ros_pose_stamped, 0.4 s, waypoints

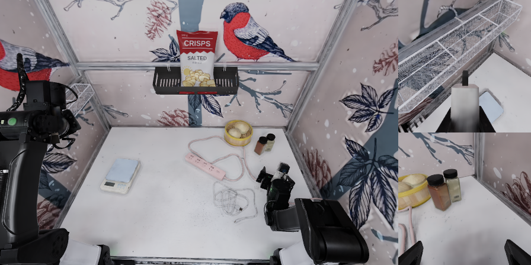R 355 -364 98, 92 -33 -24, -35 -94 -6, 94. L 313 418 410, 56 57 -60, 70 -72 -2, 26. Camera -88 -37 802, 70 2 -71, 2 -100 -1
right_pose: {position: {x: 0.3549, y: -0.3636, z: 0.0979}, orientation: {x: 0.770, y: -0.158, z: 0.612, w: 0.086}}
right_gripper: {position: 0.0944}
left_pose: {position: {x: 0.3134, y: 0.4179, z: 0.4103}, orientation: {x: -0.831, y: -0.332, z: -0.410, w: 0.177}}
left_gripper: {position: 0.0259}

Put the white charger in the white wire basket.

right_pose: {position: {x: 0.3550, y: -0.3637, z: 0.0980}, orientation: {x: 0.770, y: -0.158, z: 0.612, w: 0.086}}
left_pose: {position: {x: 0.4223, y: 0.5055, z: 0.4094}, orientation: {x: -0.836, y: -0.264, z: -0.480, w: -0.009}}
left_gripper: {position: 0.0000}
